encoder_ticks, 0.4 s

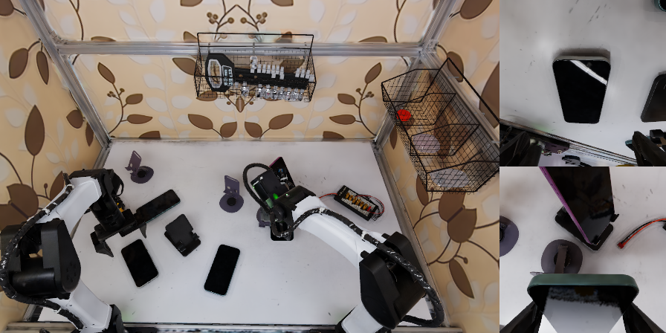R joints 36 92 69 -43 25 32, 337 -139 128, 54 -10 -83, -4 -100 9, 71. L joints 6 96 70 -78 7 -28, 238 313 88, -21 -14 -97, 60 -80 -1, 92. Camera -121 -51 883, 63 1 -77, 1 -100 0
2459,3097,2829,1558,2328,2414,71,2119,3138,2843,1157,2129,1726,92

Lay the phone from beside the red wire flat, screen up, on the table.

2367,3102,2871,1374,2154,2285,58,2119,3138,2843,1157,2129,1726,93
